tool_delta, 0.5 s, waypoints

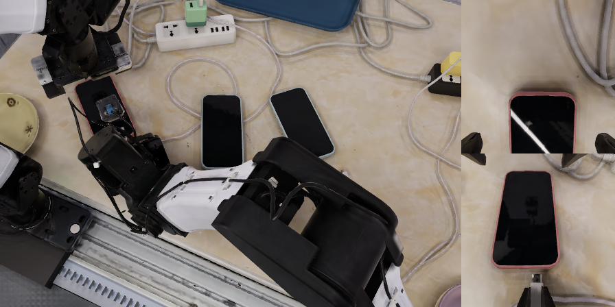R -178 666 350, -35 60 72, 90 0 43, 9. L -258 644 479, -17 95 27, 89 3 45, 93. Camera 702, 0 89 45, 100 0 0

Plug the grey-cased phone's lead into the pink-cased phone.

R496492498504499498491 L496499508500499499501
